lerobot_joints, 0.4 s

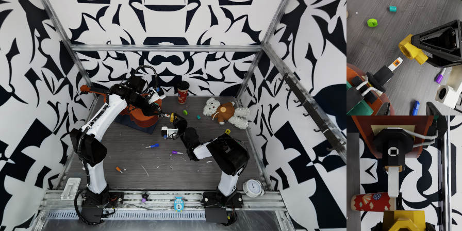R joints 36 103 36 69 11 -91, 401 -60 184, 91 40 3, -3 -1 100, 36. L joints -24 111 118 -66 29 31, 385 38 261, 19 -61 -77, -90 -42 10, 33. Camera -137 -39 897, 61 -1 -79, 0 -100 1
{"right_j1.pos": 35.7, "right_j2.pos": 103.4, "right_j3.pos": 36.0, "right_j4.pos": 69.2, "right_j5.pos": 11.3, "right_j6.pos": -91.2, "right_grip.pos": 40, "left_j1.pos": -24.2, "left_j2.pos": 111.1, "left_j3.pos": 117.6, "left_j4.pos": -66.0, "left_j5.pos": 29.0, "left_j6.pos": 31.1, "left_grip.pos": 37}

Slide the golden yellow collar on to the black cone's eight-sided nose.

{"right_j1.pos": 35.5, "right_j2.pos": 103.3, "right_j3.pos": 36.1, "right_j4.pos": 66.9, "right_j5.pos": 9.9, "right_j6.pos": -90.3, "right_grip.pos": 0, "left_j1.pos": -24.2, "left_j2.pos": 111.1, "left_j3.pos": 117.6, "left_j4.pos": -66.0, "left_j5.pos": 29.0, "left_j6.pos": 31.1, "left_grip.pos": 37}
